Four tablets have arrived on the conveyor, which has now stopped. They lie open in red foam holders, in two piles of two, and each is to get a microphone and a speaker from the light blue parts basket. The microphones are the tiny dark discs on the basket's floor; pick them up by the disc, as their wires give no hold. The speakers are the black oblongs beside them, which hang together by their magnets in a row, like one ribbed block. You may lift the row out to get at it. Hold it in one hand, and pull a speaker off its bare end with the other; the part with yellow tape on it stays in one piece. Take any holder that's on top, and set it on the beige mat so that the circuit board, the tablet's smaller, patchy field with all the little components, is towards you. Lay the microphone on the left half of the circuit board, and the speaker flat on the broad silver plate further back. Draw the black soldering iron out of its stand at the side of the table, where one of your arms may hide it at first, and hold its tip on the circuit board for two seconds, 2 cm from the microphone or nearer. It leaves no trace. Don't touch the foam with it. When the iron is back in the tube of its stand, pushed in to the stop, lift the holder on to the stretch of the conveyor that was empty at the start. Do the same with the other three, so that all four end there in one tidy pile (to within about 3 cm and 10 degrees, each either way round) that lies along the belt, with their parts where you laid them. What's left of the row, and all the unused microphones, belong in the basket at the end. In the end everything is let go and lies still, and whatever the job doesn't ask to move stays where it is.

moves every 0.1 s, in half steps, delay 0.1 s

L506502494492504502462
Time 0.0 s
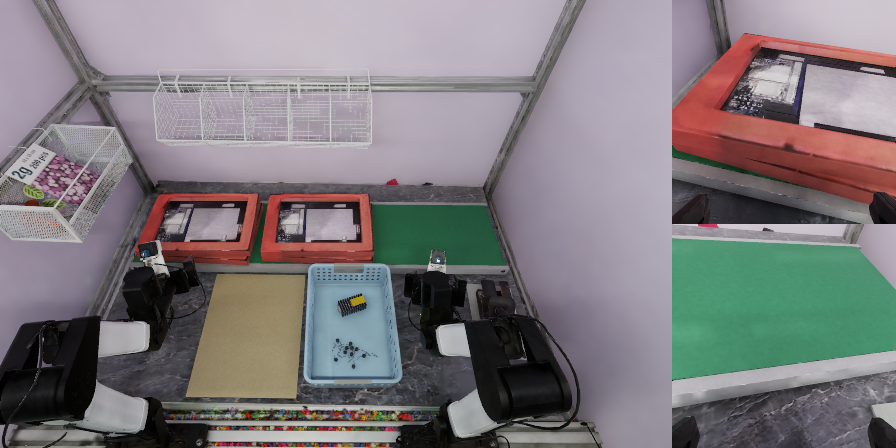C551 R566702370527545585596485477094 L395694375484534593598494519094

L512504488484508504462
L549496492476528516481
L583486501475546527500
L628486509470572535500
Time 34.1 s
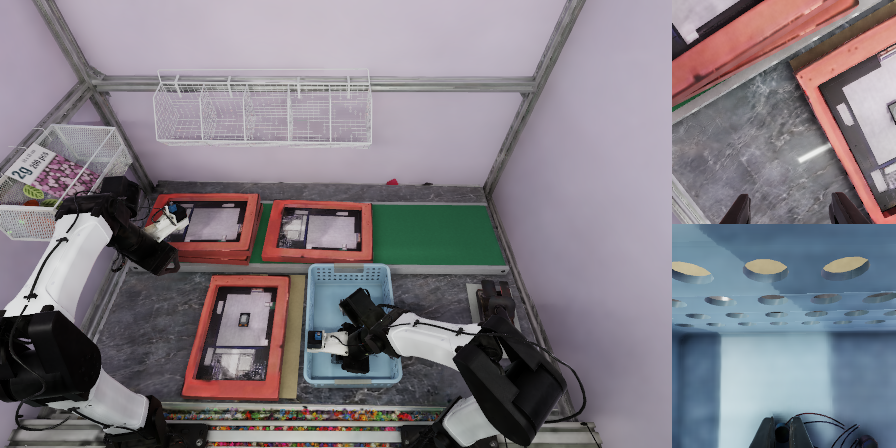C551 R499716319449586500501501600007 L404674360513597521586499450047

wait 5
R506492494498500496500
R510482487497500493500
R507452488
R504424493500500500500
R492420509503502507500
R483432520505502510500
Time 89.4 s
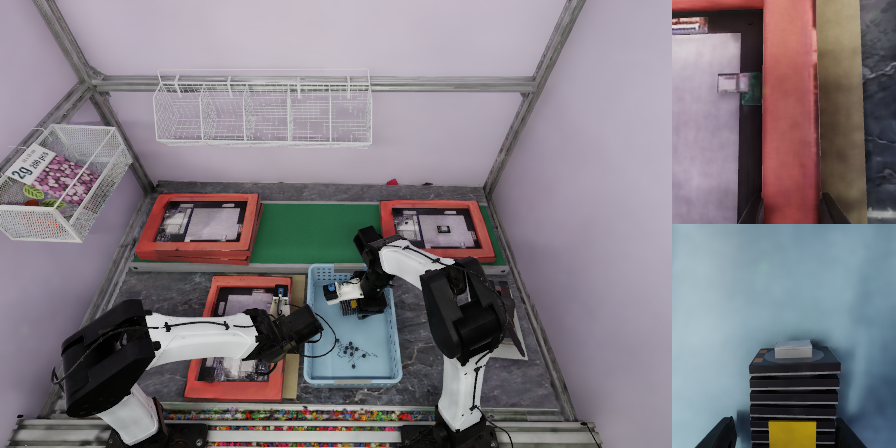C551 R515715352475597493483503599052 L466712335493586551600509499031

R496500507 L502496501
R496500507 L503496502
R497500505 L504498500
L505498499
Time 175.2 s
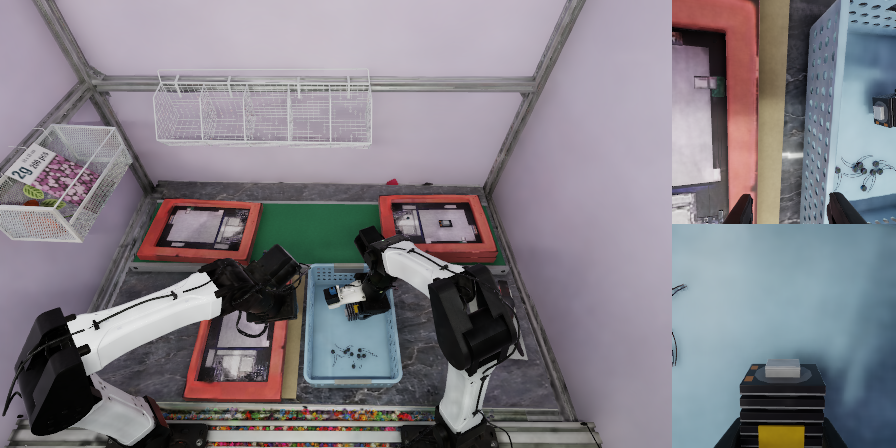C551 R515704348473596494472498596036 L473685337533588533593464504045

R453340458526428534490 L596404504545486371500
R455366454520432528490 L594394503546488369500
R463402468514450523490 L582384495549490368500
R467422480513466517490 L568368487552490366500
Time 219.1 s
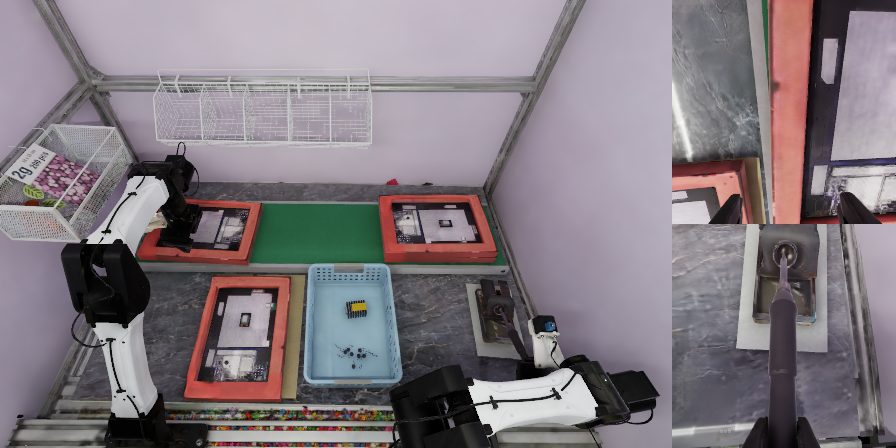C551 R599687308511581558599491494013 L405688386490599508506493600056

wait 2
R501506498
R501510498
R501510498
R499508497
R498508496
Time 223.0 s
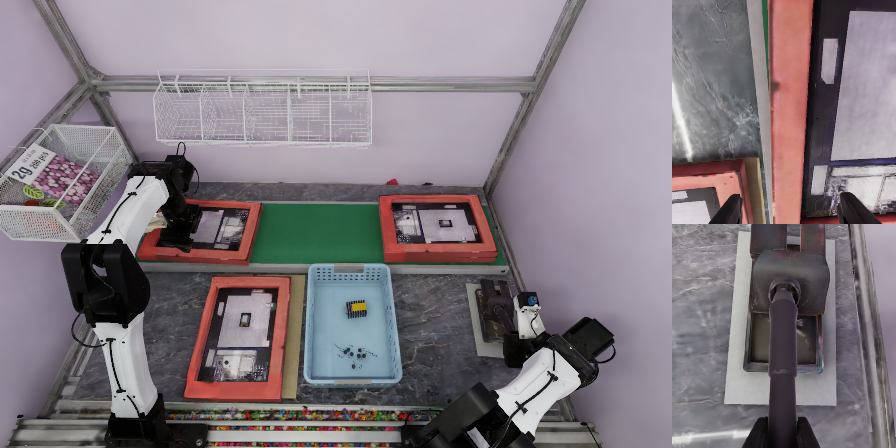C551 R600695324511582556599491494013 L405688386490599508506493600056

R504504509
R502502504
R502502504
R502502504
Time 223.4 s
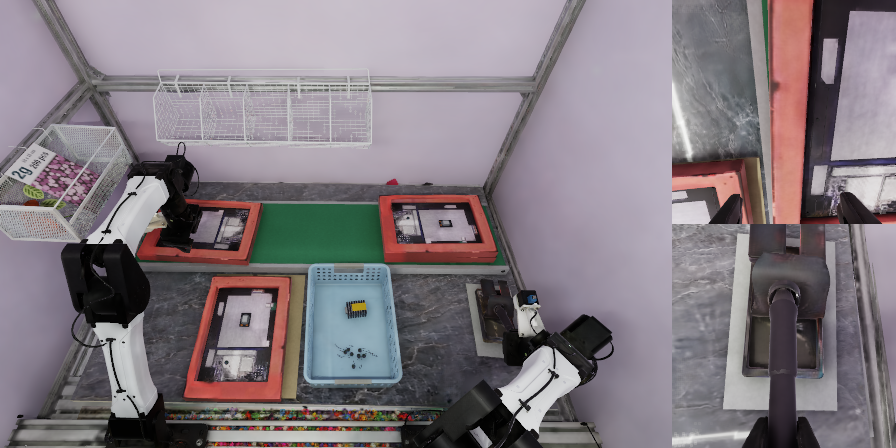C551 R600695324511582556599491494013 L405688386490599508506493600056

R502502504
R502502504
R502502504
R502502504
R500502500501498498540
R498500499498496499540
R492492490497496501533
R485484482496494502506
R483464466498498503500
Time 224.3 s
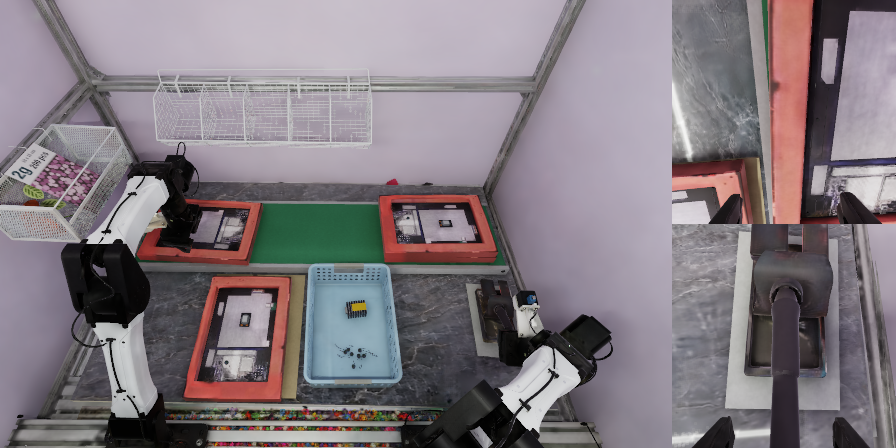C551 R599696324509583555600493495056 L405688386490599508506493600056

R485442456498500503500
R483426478497508510500
R472424504494510517500
R446436556486508531500
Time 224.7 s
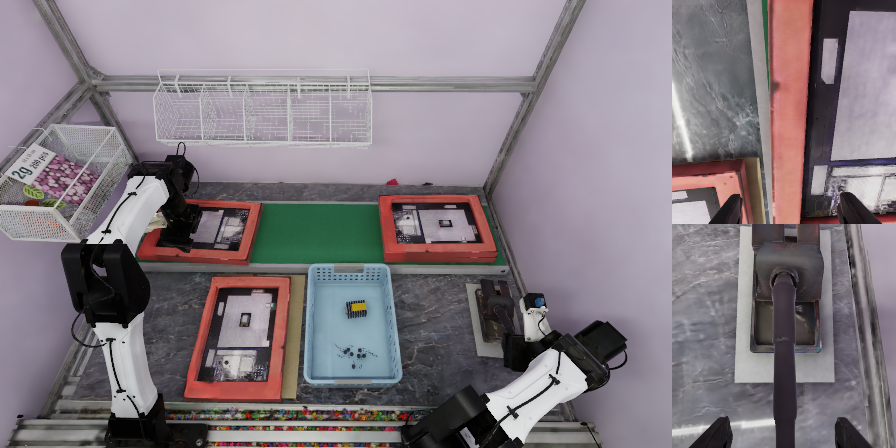C551 R598686321509584553600494492056 L405688386490599508506493600056

R431450592477510542500
R411462610472510544500
R406470607467514539500
R393476590467516527500
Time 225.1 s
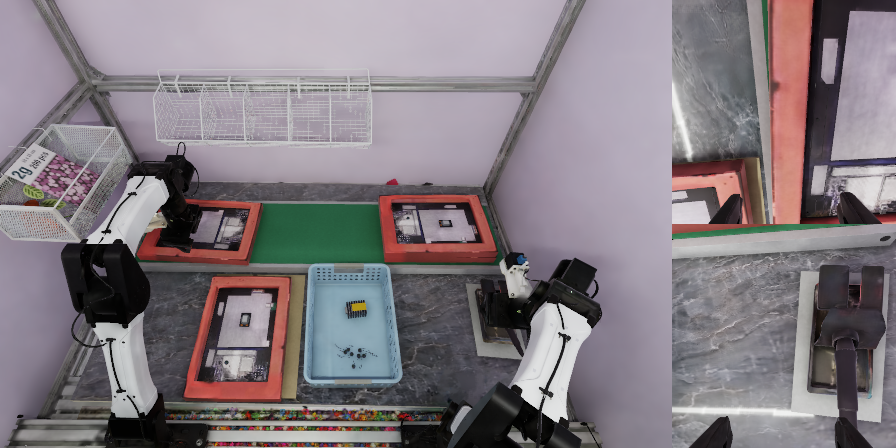C551 R583680340488590542599514499056 L405688386490599508506493600056

R387474584470514519500
R379482570468514514500
R374488562468514511500
R367494546469514505500
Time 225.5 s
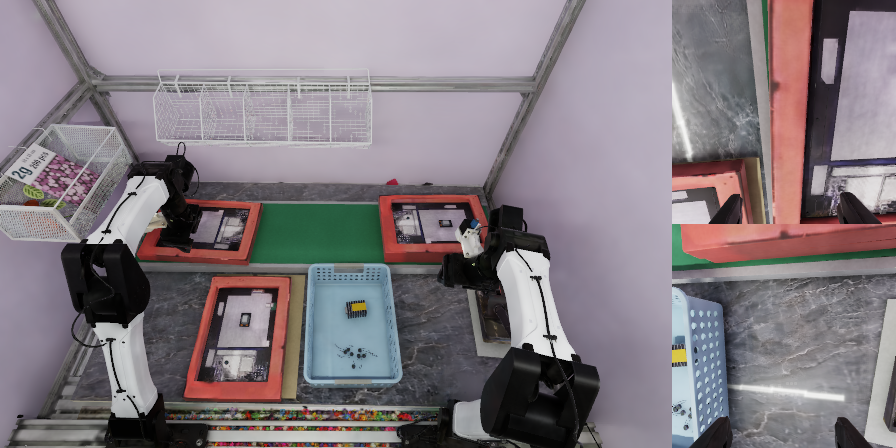C551 R560678355478593528597523499056 L405688386490599508506493600056

R365496535471514501500
R360500519474514496500
R360502512476514493500
R359506497480514490500
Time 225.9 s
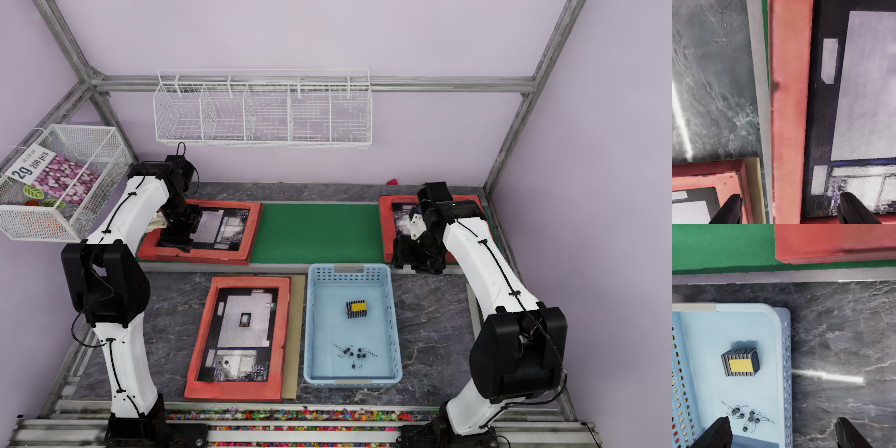C551 R533678360477596515597524498056 L405688386490599508506493600056

R361508491481514489500
R363512476484514488500
R365512468487512487500
R372516449490512485500
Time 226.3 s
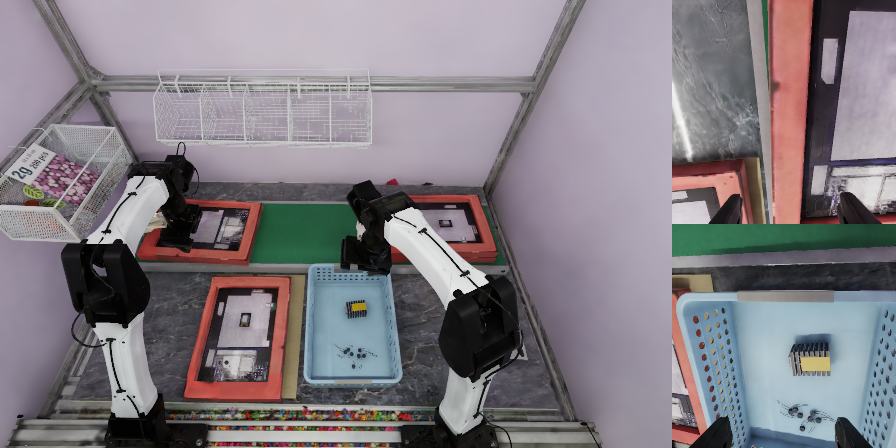C551 R505681357480598506598521497056 L405688386490599508506493600056

R378518439491512483500
R381518431494510483500
R380518433494510483500
R383532442499506486500
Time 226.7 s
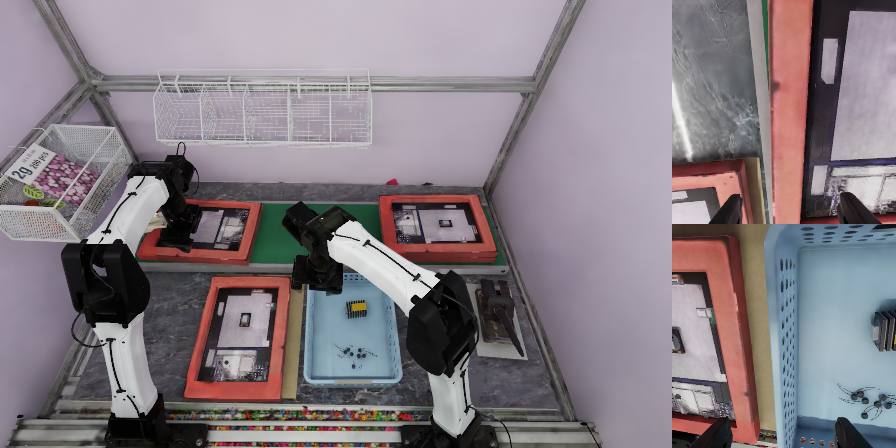C551 R481684344485599501599515498056 L405688386490599508506493600056

R390544450500504488500
R441554467498502487500
R481556484498502487500
R511534502502504489500
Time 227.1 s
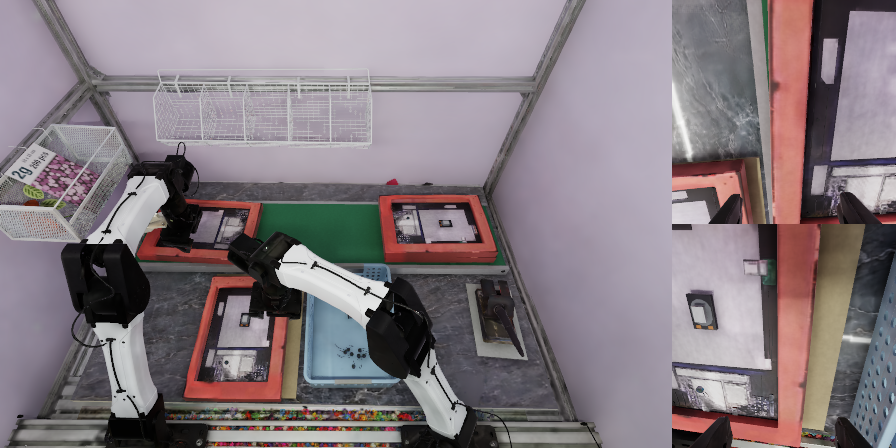C551 R465693334489599498599511501056 L405688386490599508506493600056

R518518513502504492500
R511508516506502494500
R511504516505502496500
R512504514505502496500
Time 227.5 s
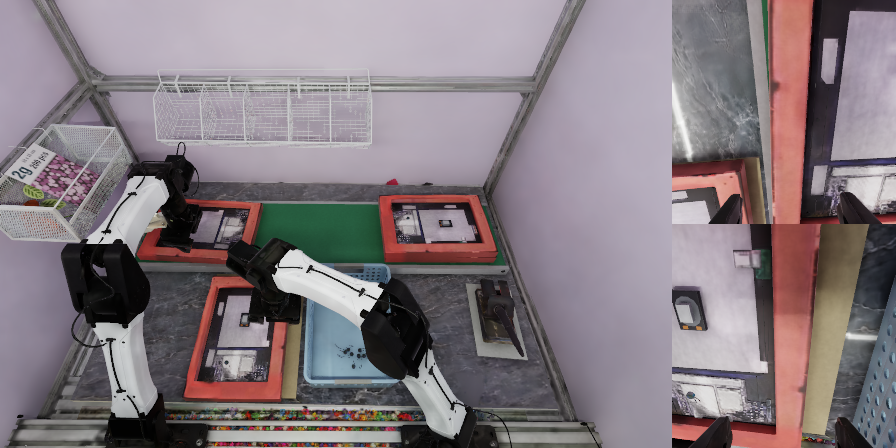C551 R465694334490599498599510500056 L405688386490599508506493600056

R515504514504502493500
R514504511503502495500
R511502509
R507502504
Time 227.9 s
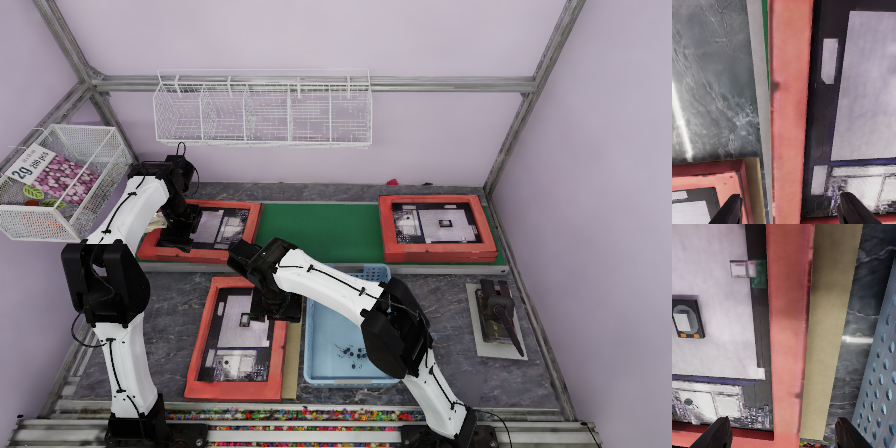C551 R467695336491600500600509500056 L405688386490599508506493600057

R504502500
R502502497
R502502497
R502502497
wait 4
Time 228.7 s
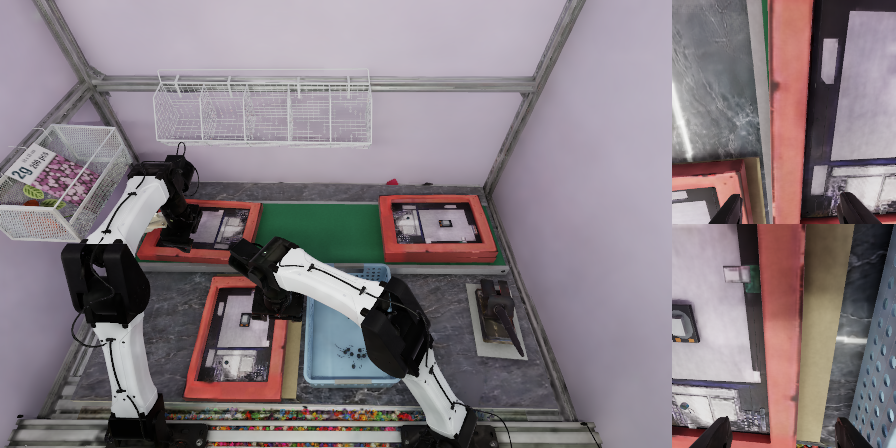C551 R467695336492600500600508499056 L405688386490599508506493600057

R488516504502500504500
R477530512505500508500
R474560512505500508500
R474582512505500508500
R481580508502500504500
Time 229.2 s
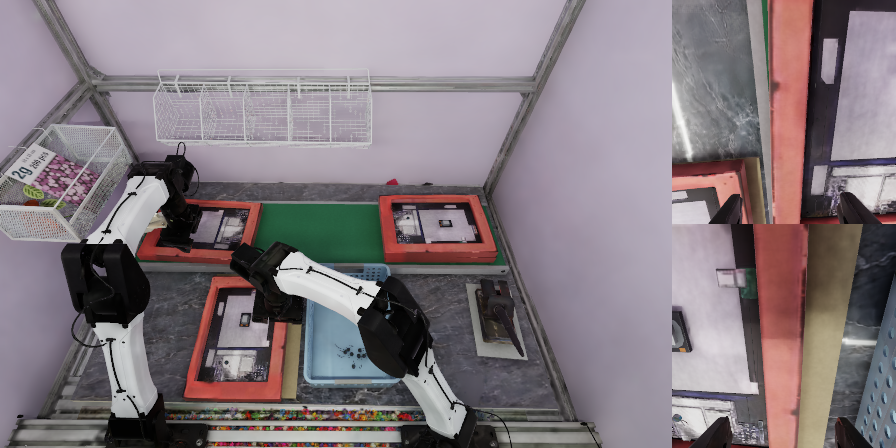C551 R467702336492600500600508499056 L405688386490599508506493600057

R484564507
R484538507501500505500
R486528503502500504500
R486516503
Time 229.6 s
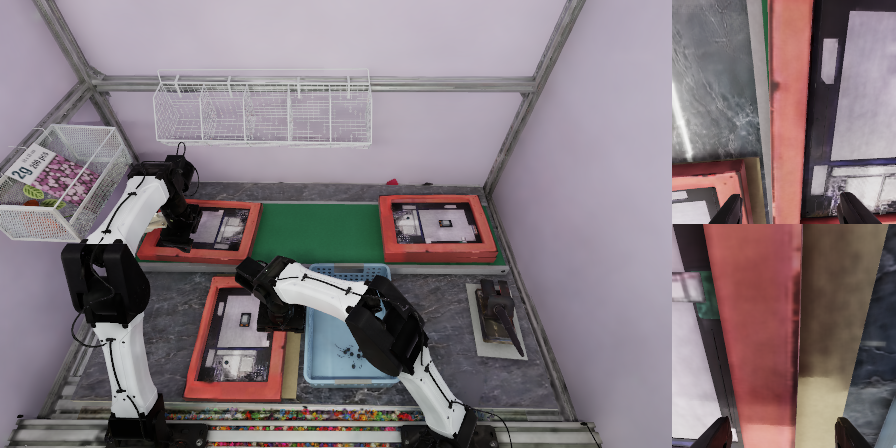C551 R467711336494600499600506499056 L405688386490599508506493600057

R490514501
R490508501
R490504501
R490504501
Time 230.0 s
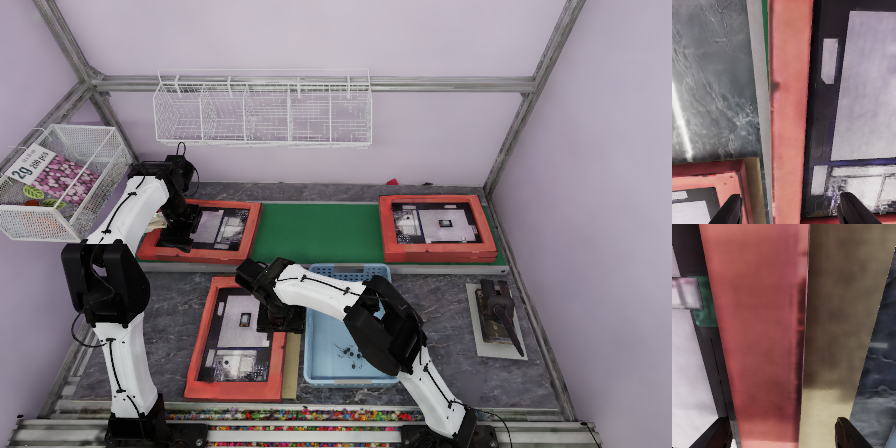C551 R467712336494600499600506499056 L405688386490599508506493600057

R490504501
R493504500
R493502500
R496500500
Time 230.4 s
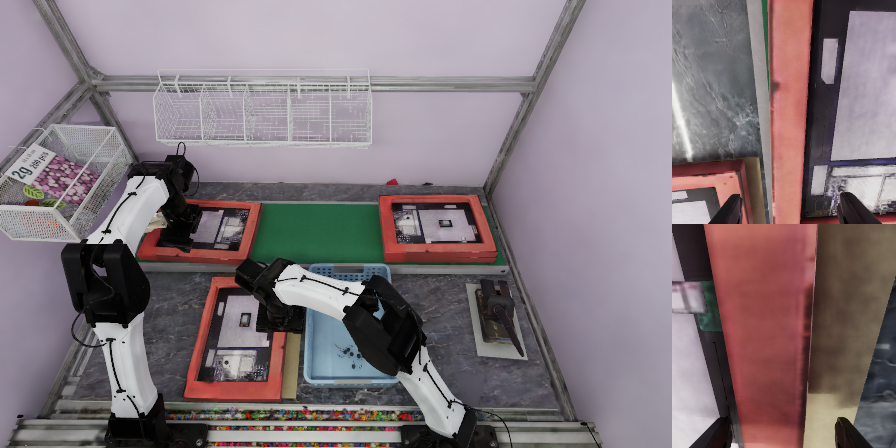C551 R467713336493600500600507499056 L405688386490599508506493600057

hold
hold
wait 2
R496498500499500502460
R493498500499500502460
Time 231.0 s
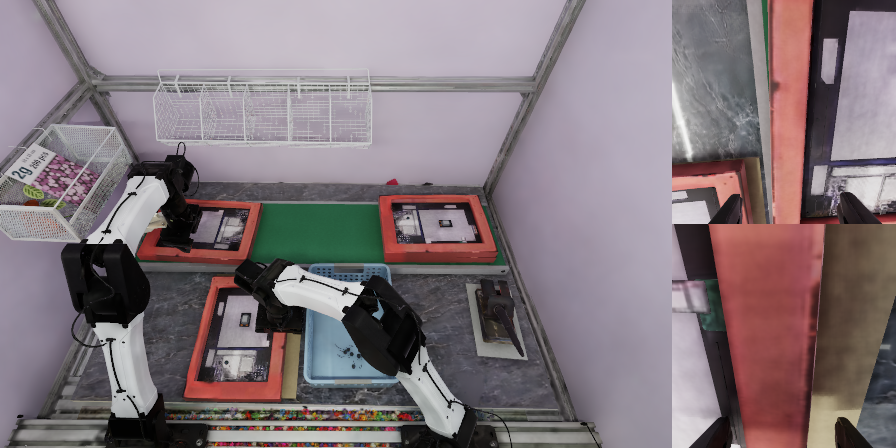C551 R466713336493600500600507499047 L405688386490599508506493600057

R493498500499500502463
R496498500500500500469
R496498500500500500469
R496498500500500500469
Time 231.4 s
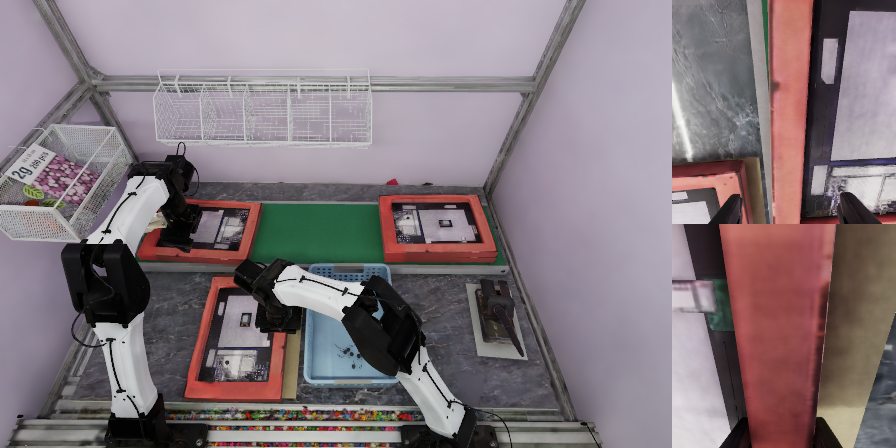C551 R466713336492600500600508499032 L405688386490599508506493600057

R491474499500500504490
R484448500500500512490
R491398492499500518490
R497348489500500523490
R497302493504502528490
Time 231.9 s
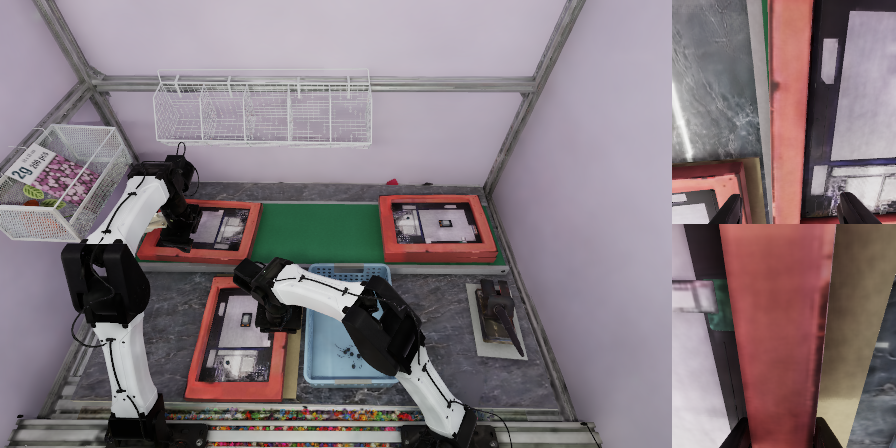C551 R467711335495600498600505499032 L405688386490599508506493600057

R493266503507504535490
R510280529513516540490
R539314544514526539490
R586378554510540529490
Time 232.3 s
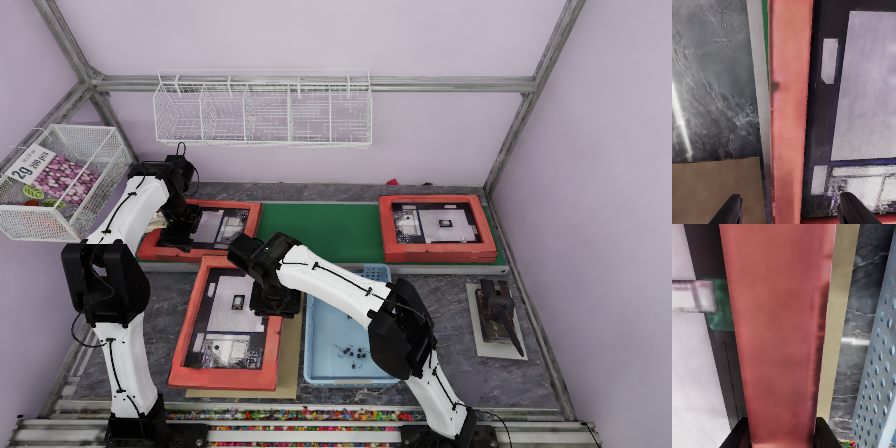C551 R468685337484599503599516495032 L405688386490599508506493600057

R610422561509546524490
R619450558507548520490
R614454554509548520490
R604450560515548521490
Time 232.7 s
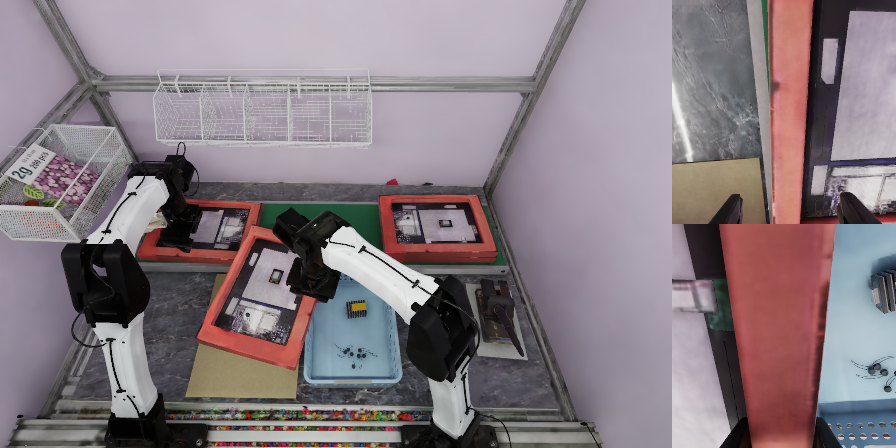C551 R491683345488599503594513469032 L405688386490599508506493600057

R601446561517548522490
R599454564516548519490
R600464567516548516490
R599468569515550514490
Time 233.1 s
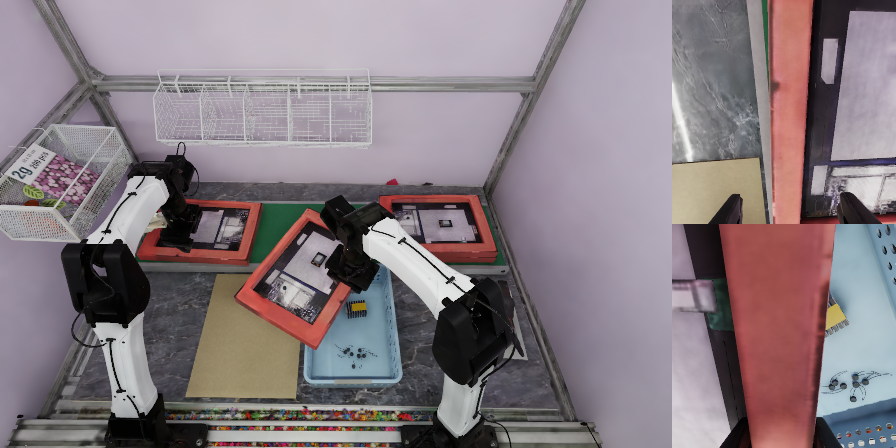C551 R511683353489599506582512445032 L405688386490599508506493600057

R600468567516550512490
R599460569521550512490
R601456570522550511490
R601454572522550511490
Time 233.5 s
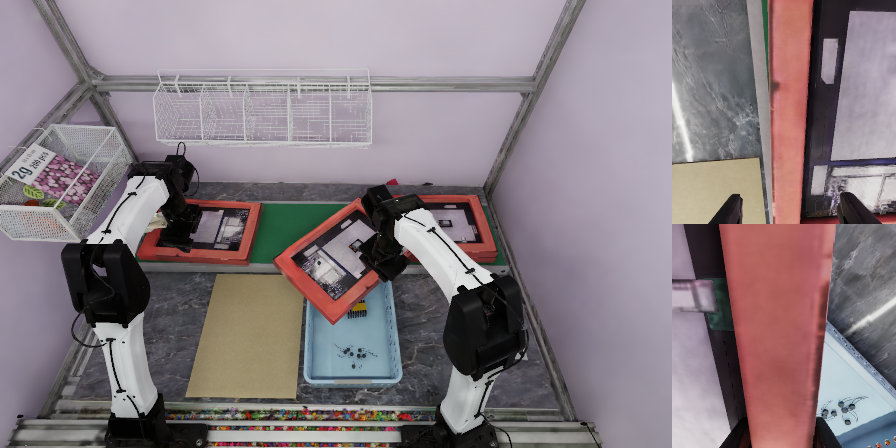C551 R526684360491599507566511426032 L405688386490599508506493600057

R600454574521550508490
R600452583522550506490
R597456586520550505490
R601462584517550503490
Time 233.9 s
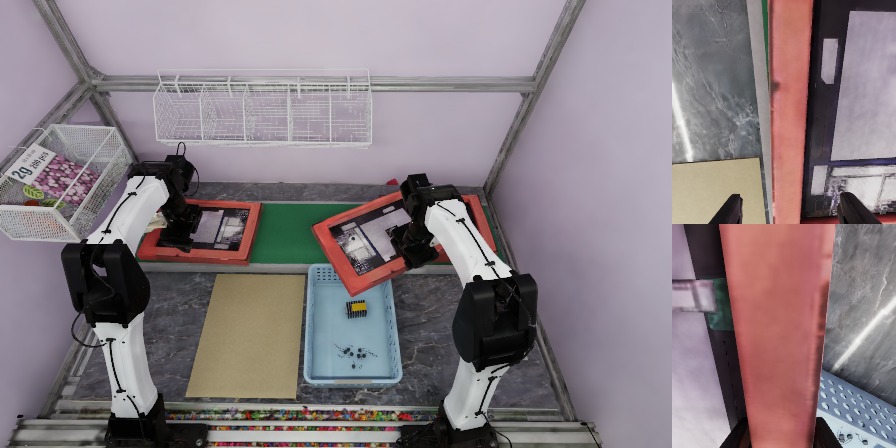C551 R546683370494599511540513409032 L405688386490599508506493600057

R603464581514550504490
R607462583515550502490 L496514511504502500500
R606460587516548500490 L492528525512502500500
R600452590522542499490 L487560525509502501500
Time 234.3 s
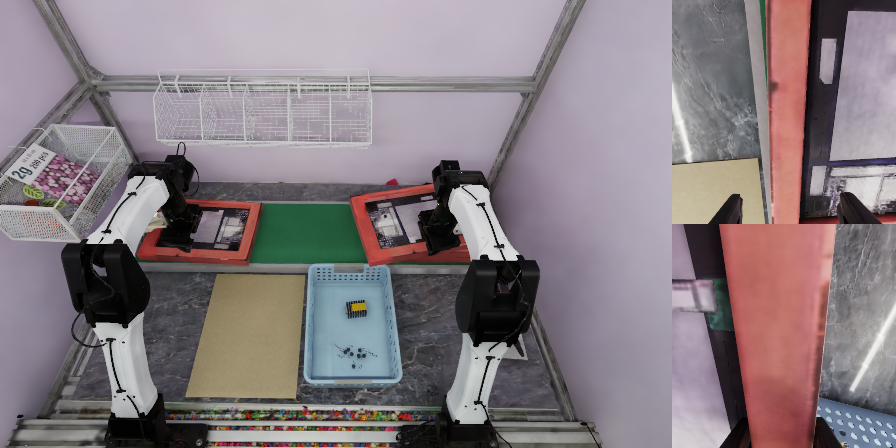C551 R563683381497599511515512402032 L405690387491599509506492599057

R593444593527536498490 L482580522507502500500
R561484569521522496490 L484570516504500500500
R534526548514510497490 L488558509503500499500
R512556503494504499490 L491544507500500500500
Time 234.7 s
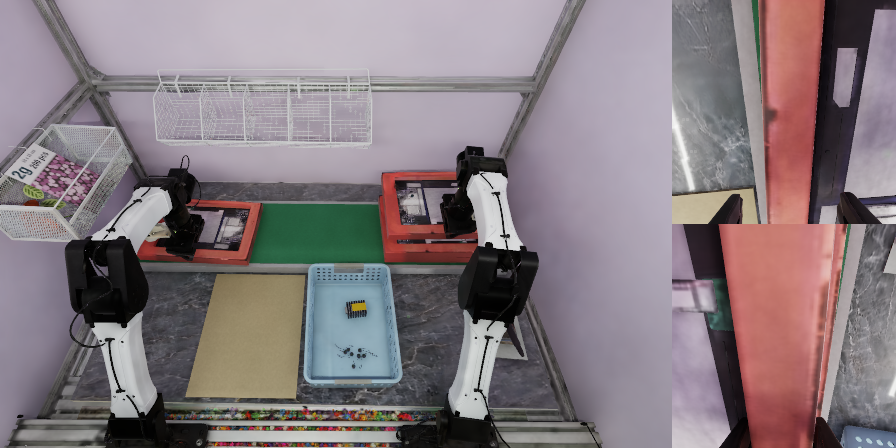C551 R575685391501599515500515401032 L402700388490599509506492599057

R500566477480500502490 L494540499
R502534485490500501490 L496532500
L497524498
R503494499 L496514502
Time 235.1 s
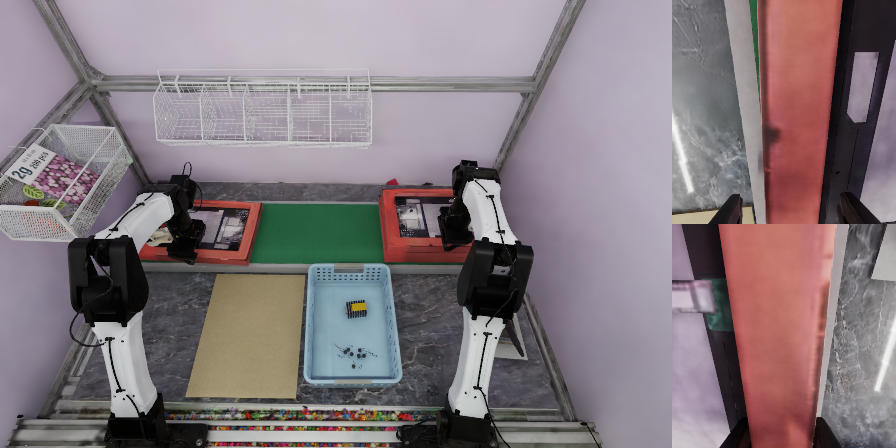C551 R575694389499600506500506400032 L402704387490599509506492599057

R503494499 L496512500
R503494499 L497512498
R503494499 L497512498
R503494499 L497510498
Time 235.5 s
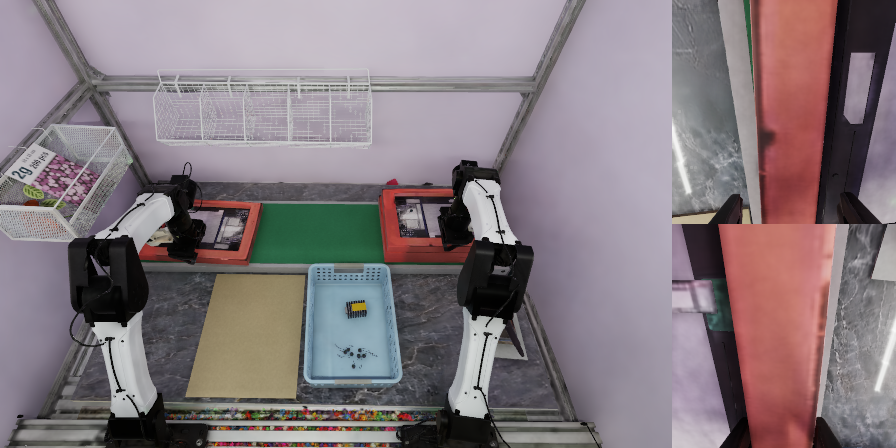C551 R575694389500600506500506400032 L402705388490599509506491599057

R503494499 L497508498
R503496499 L499506497
R503496499
R503496499
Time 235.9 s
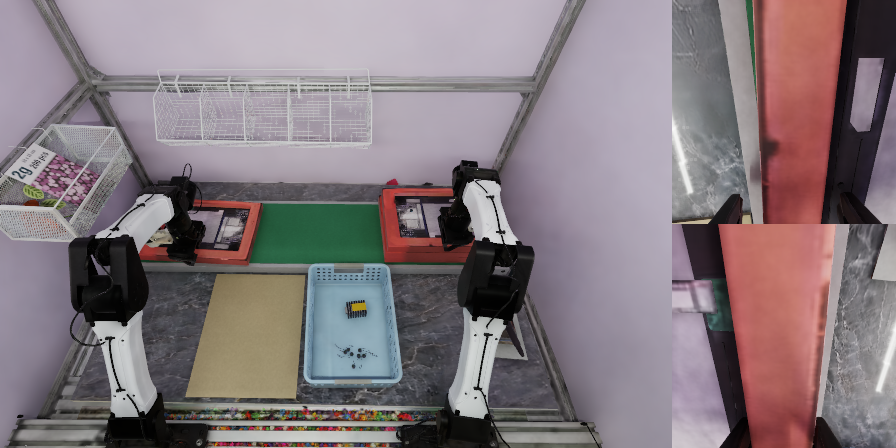C551 R575694389500600507500507400032 L402706387490599509506492600057

R503496499
R501496498
R500496500
R500496500
R500496500
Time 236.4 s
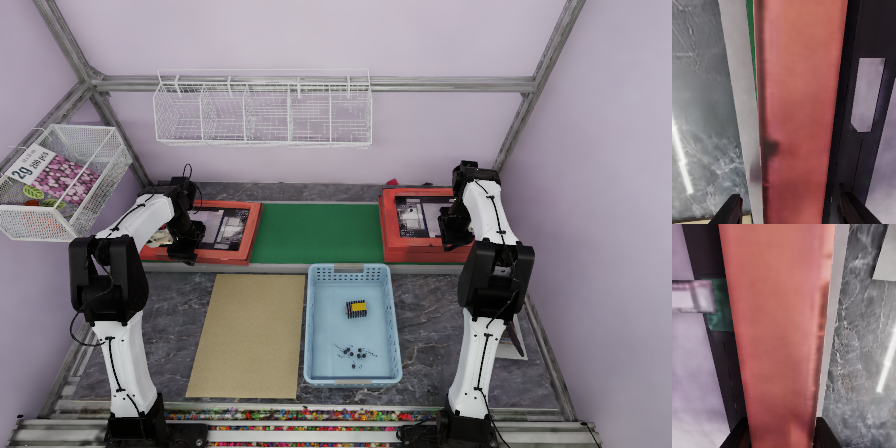C551 R575694389500600507500507400031 L402706387490599509506492600057

R502496501
R502496501
R499496502
R499496502
R499496502
R502496501
R502496501
R502496501
R499496502
R499494497498500499515 L501500503498500499460
R501494491496500500515 L500500504498500499460
R501482482491500499514 L501498503498500499462
R500472472487500499500 L501498503498500499469
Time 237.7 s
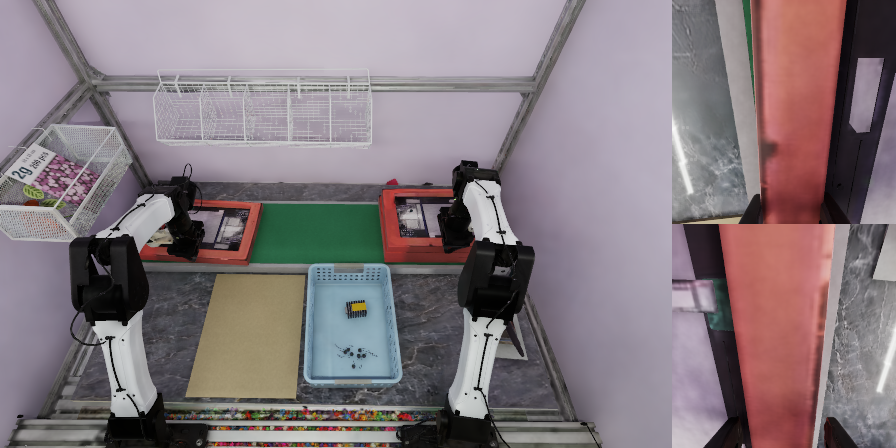C551 R575693388500600507500507400045 L402706388491599509506492599031

R498428476494492499500 L501498503498500499469
R498398480501486498500 L499498502498500499469
R474418489507448497500 L501472514507500500490
R448460490505412496500 L500446528516502500490
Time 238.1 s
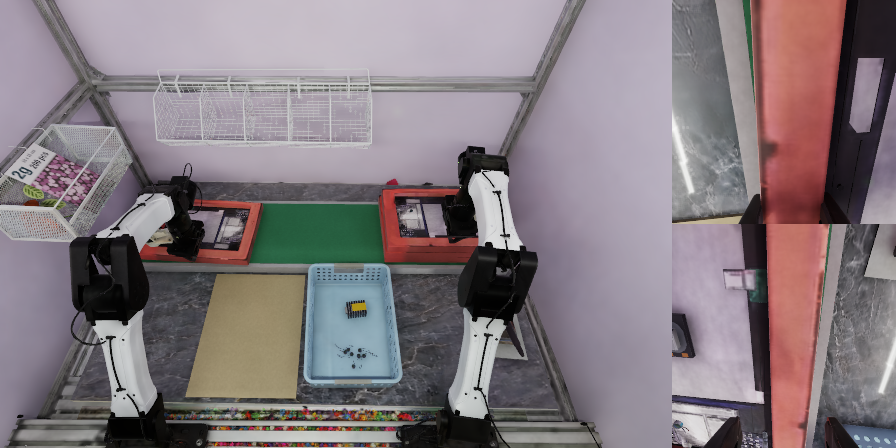C551 R575677390501599515506515401045 L402705388491599508506493600031

R424504475497386493500 L502418524527514502490
R408518475496374495500 L505390519537528501490
R405514476499372497500 L511388490543554502490
R409508481505372499500 L516388465550574502490
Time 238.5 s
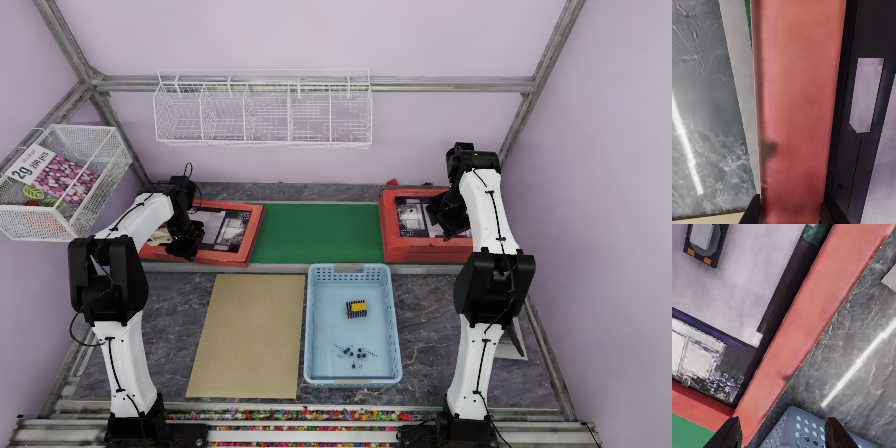C551 R565677386498599512552511415045 L402704385491599508513493599031

R413506478507374500500 L518406446546588502490
R413508474509374501500 L521428442538594502490
R414510469511374502500 L525448447532598501490
R413512466511372502500 L529460443528598500490
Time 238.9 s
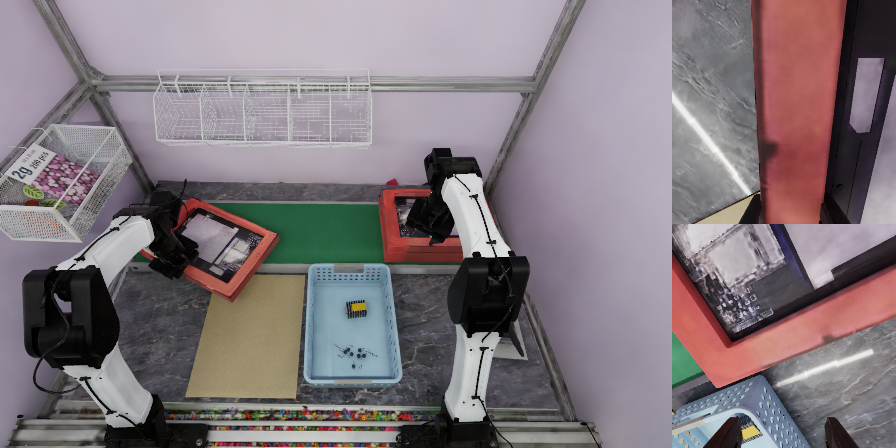C551 R551678381492599511594511467045 L404698366499599515555488582031

R415512463512372503500 L538462444525600497490
R415512463514372504500 L545460445526598495490
R416514457514374504500 L552458447526596492490
R417514455516374505500 L560464443521594492490
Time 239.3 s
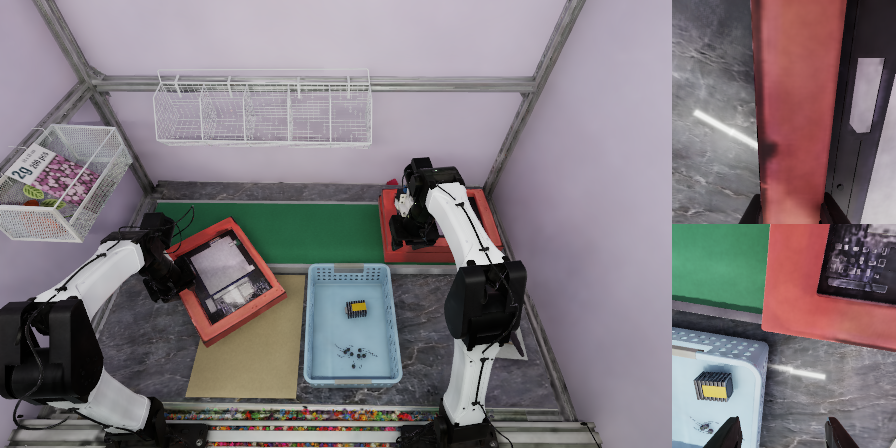C551 R539680374487599509596510528045 L408698351507599513586488550031

R420514450516374508500 L570468446521590492490
R421514448516374508500 L581474451521586489490
R425516446518374509500 L577502469521568492490
R426518441517374510500 L567530486522550494490
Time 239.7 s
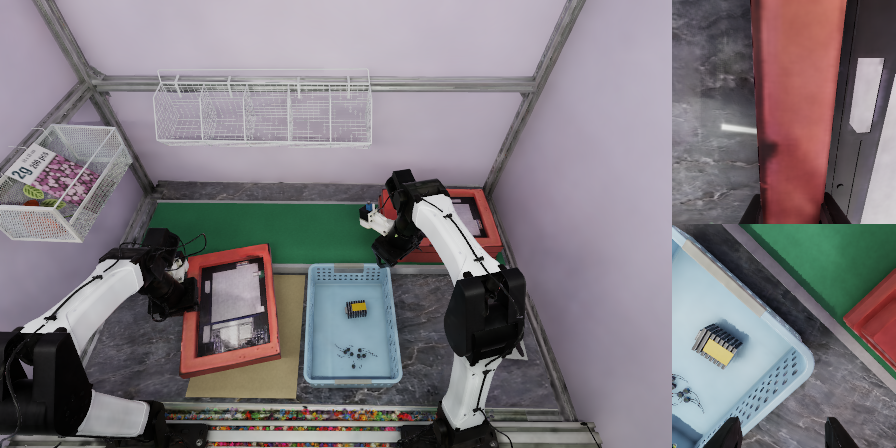C551 R529682366482598507563506578045 L416699340511599509599488511031

R427524442519376511500 L545548503521526496490
R428528445519378511500 L527550516520510498490
R434556451514396511500 L508536519515502502490
R438582456510414511500 L495532509506500506490
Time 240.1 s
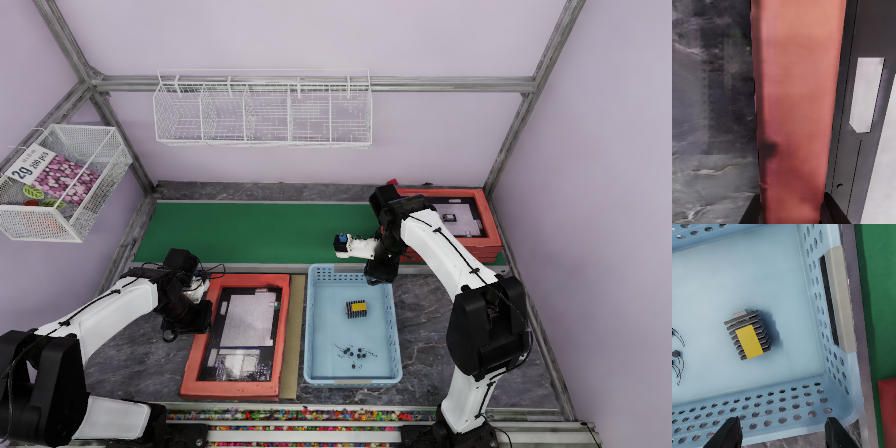C551 R520686358478597504509498600045 L419710334509599506600491499031

R460588462498448511500 L497512510508498502490
R475578468492474509500 L501502510507498500490
R481546484492490509500 L503502511508498498490
R483526490492494509500 L505500510508498498490
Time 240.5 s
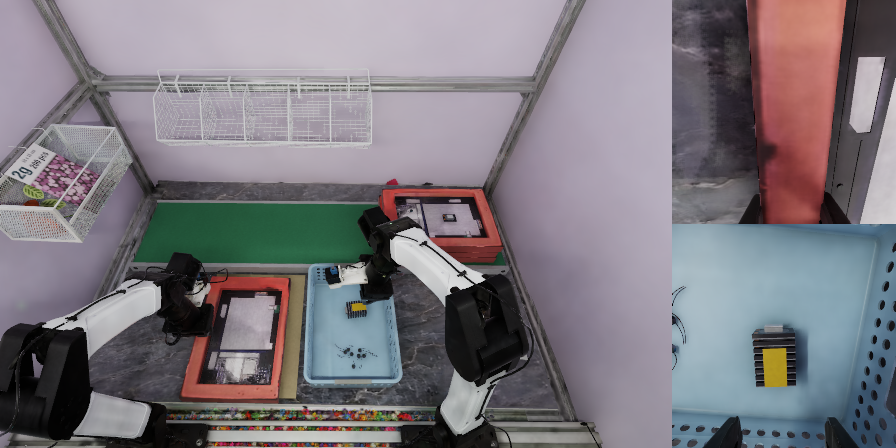C551 R517698353477597500490498599045 L419712334508600505600492498031

R483516490492494509500 L505500510508498498490
R485516486489496507500 L504498512508498498490
R486516485489496507500 L503496511508496498490
R487516483487496506500 L503496511505496499490
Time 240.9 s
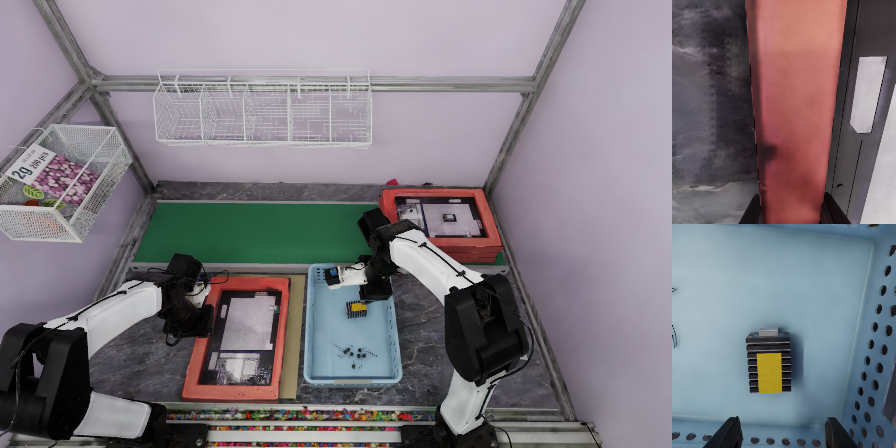C551 R516697353476597501490496599045 L419713334508600506600493498031

R490516482488496504500 L503494511505498499490
R495516485490498501500 L503494511505496499490
R497512489493498500500 L501494510505496499490
R500506493 L501494510505498499490
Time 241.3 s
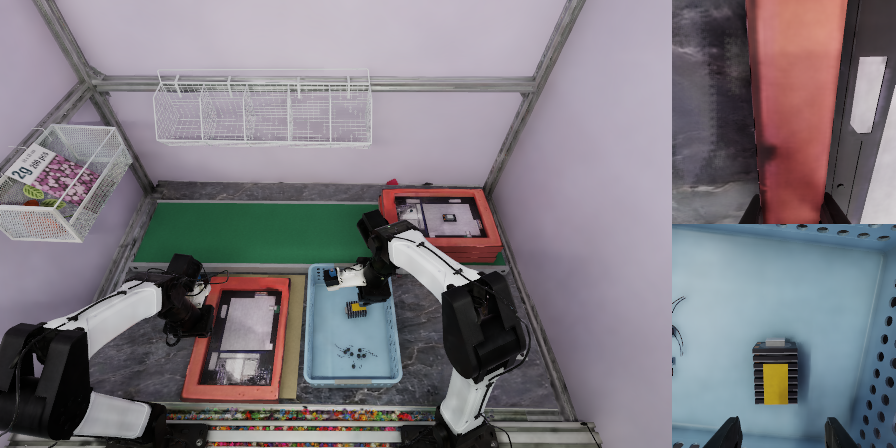C551 R515699352473596497488499599045 L419713334508600506600493498031

R500502496 L501494510505496499490
R502500497 L503496511505498499490
L504496509505498499490
L502496508
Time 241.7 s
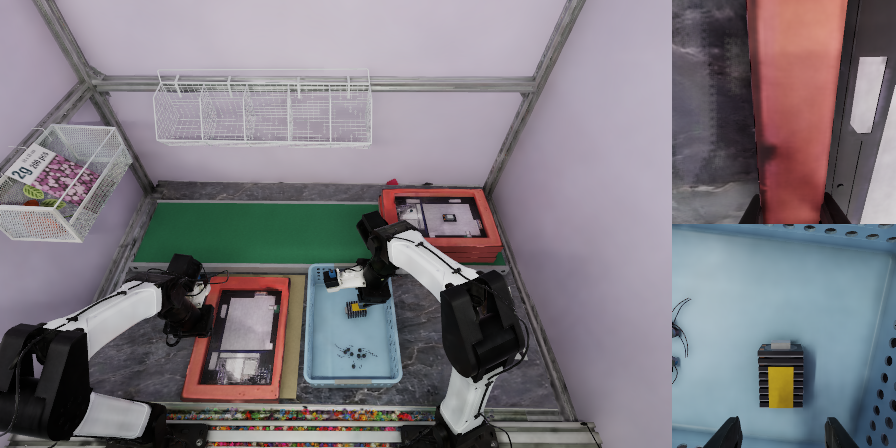C551 R515699351473596496488501599045 L419713334507600506600493499031

L502496508
L502496508
L503496507
L504496505
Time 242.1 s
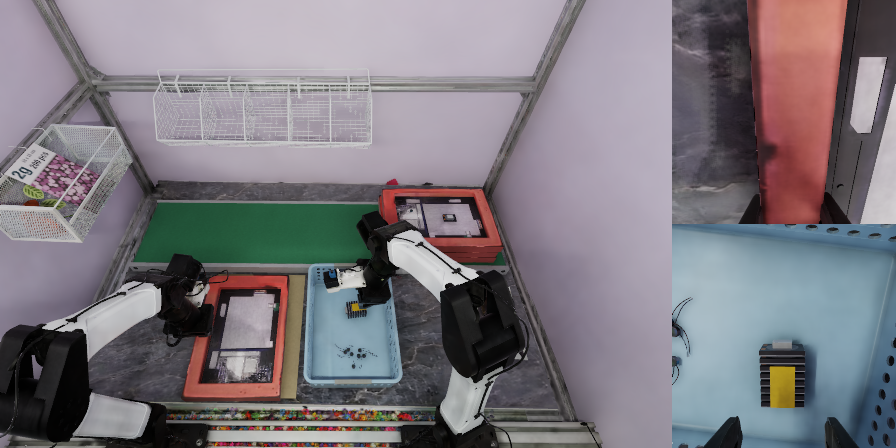C551 R515699351473596496488501599045 L419713335507599508600493501031

L504496505
L504496505
L502498504
L502498504
L502498504
L503498502
L502498504
R494518510506500501507 L502498504
R490536520510500503507 L503498502
R490564517510500503500 L502498504
